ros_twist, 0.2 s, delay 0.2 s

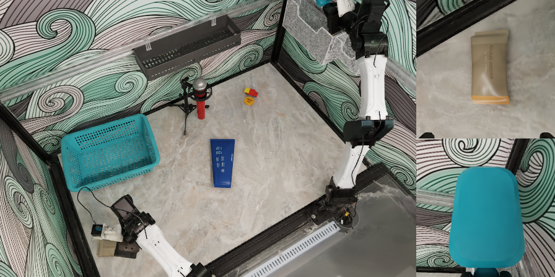R 471 -494 514, 97 -15 -19, -11 -97 23, 18. L 230 424 126, 24 42 -87, 87 -50 0, 79. Camera -146 305 1189, 46 -25 -85, -49 -87 -1

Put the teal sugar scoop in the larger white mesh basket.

right_twist: {linear: {x: -0.002, y: -0.006, z: -0.004}, angular: {x: 0.00, y: 0.00, z: 0.00}}
right_gripper: {position: 0.005}
left_twist: {linear: {x: 0.000, y: 0.000, z: 0.000}, angular: {x: 0.00, y: 0.00, z: 0.00}}
left_gripper: {position: 0.078}
